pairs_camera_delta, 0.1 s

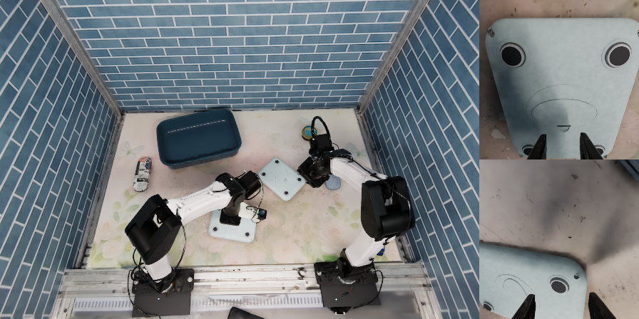R 257 71 1040, -19 30 93, 68 73 -10, 42. L -26 210 952, 0 51 86, -15 85 -50, 25. Camera 980, -1 -51 -86

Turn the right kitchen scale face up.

R: position x=-3 y=+13 z=+16 rotation rx=-1.4 ry=+0.5 rz=-0.4 grip=+1 | L: grip=-1
